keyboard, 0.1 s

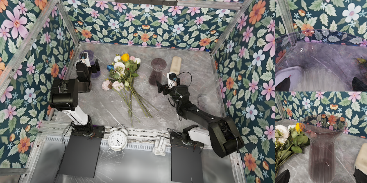R 176 770 488, -38 19 90, 92 0 39, 94. L -317 793 652, -5 20 98, 100 0 5, 93. Camera 946, 1 89 46, 100 -1 0

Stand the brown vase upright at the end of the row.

R> a2 r2 w5 L> d1 r2 s5
